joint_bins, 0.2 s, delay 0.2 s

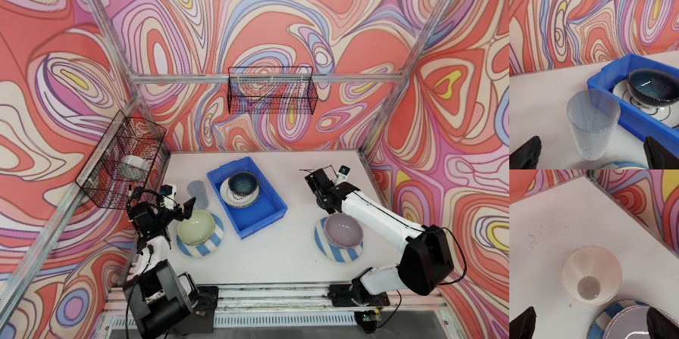R joints 29 83 63 -47 47 55, 334 -258 188, 59 -51 -63, -62 -79 6, 89. L joints 32 65 24 17 50 17, 325 351 181, 91 -34 -25, -34 -94 3, 90. Camera -128 66 890, 64 0 -77, -1 -100 -1

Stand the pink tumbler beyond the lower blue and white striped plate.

128 129 128 128 128 128 255 128 128 128 128 128 128 254
